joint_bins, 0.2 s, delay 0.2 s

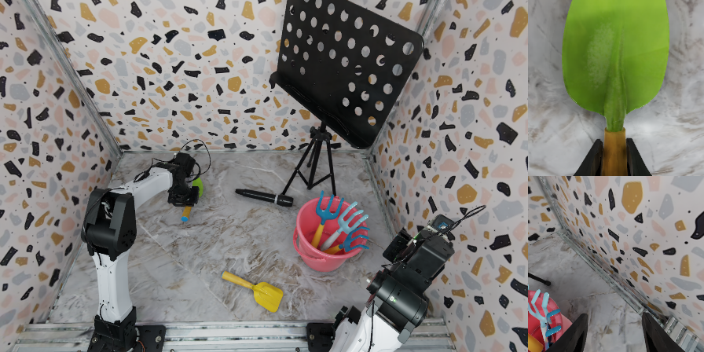R joints -43 31 57 -55 1 1, 142 -442 300, 63 -62 -48, -70 -71 0, 50. L joints -15 122 93 -49 -3 -13, 439 198 38, 21 -1 -98, -2 -100 1, 20. Camera -134 -67 881, 64 -2 -76, -1 -100 1

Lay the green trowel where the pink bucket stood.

128 128 128 128 128 128 140 128 129 125 133 129 128 0
